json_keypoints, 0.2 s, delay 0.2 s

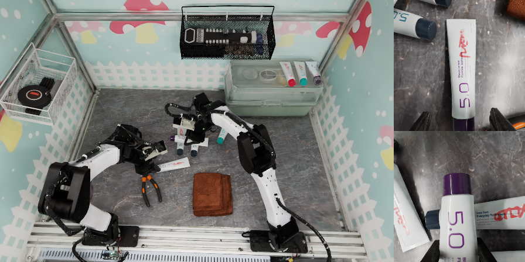R 397 45 60, -11 58 -80, 98 -7 -19, 35. L 277 170 61, 18 -53 -83, -94 -33 0, 55. Camera -167 -17 970, 56 2 -83, 3 -100 0
{"right": {"points": [410.7, -24.8, 156.7, 370.0, 47.1, 65.4, 424.1, 43.5, 55.1]}, "left": {"points": [255.1, 234.1, 159.9, 242.1, 158.0, 60.7, 312.4, 182.8, 60.5]}}

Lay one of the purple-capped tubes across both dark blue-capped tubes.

{"right": {"points": [412.8, -21.3, 160.2, 381.3, 51.5, 68.0, 420.9, 49.3, 61.5]}, "left": {"points": [252.9, 232.9, 163.5, 238.0, 154.3, 66.3, 309.7, 178.2, 65.5]}}
